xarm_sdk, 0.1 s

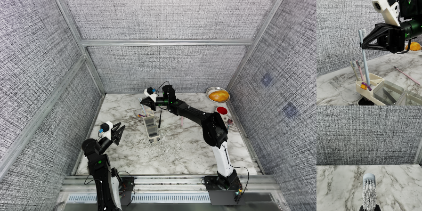R 410 162 253, 9 99 -14, 100 -8 5, 6. L 239 266 248, 82 -57 4, -57 -82 -2, 29. Camera -127 57 853, 65 0 -76, -1 -100 -1
right.set_servo_cartesian([409.6, 162.0, 252.9, 159.8, -81.3, 105.2])
right.set_gripper_position(52)
left.set_servo_cartesian([239.2, 265.9, 248.1, -23.8, -87.6, 169.4])
left.set_gripper_position(269)

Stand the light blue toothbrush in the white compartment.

right.set_servo_cartesian([412.6, 157.2, 224.7, 151.4, -81.9, 113.5])
right.set_gripper_position(0)
left.set_servo_cartesian([239.3, 266.1, 248.0, -22.3, -87.7, 167.9])
left.set_gripper_position(277)
